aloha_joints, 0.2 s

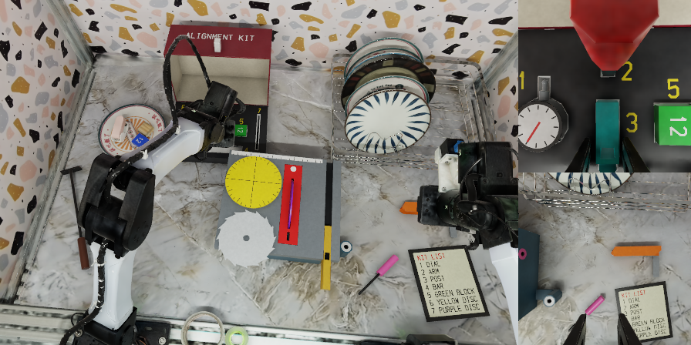R joints 5 72 76 -70 2 5, 273 -290 223, 42 0 -91, 0 -100 0, 27. L joints -20 125 94 -33 -11 -19, 495 162 46, 47 3 -88, 3 -100 -2, 28. Camera -7 22 887, 43 2 -90, 8 -100 1
[-0.353, 2.187, 1.636, -0.582, -0.192, -0.330, 0.30, 0.084, 1.257, 1.319, -1.224, 0.029, 0.080, 0.29]

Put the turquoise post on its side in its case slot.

[-0.370, 2.096, 1.653, -0.706, -0.204, -0.365, 0.29, 0.084, 1.257, 1.319, -1.224, 0.029, 0.080, 0.29]
